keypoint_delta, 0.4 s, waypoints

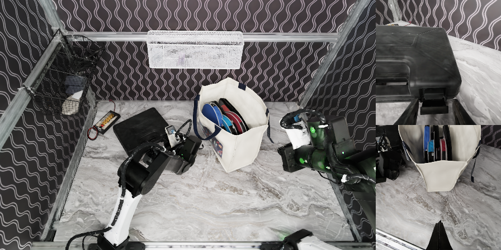R 284 556 343, -22 76 61, 94 0 34, 0. L -80 844 588, -48 31 82, 86 -4 51, 45. Camera 888, 1 78 62, 100 -1 0

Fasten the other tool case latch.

R500500500496500499504500502 L499498494511501504502507501
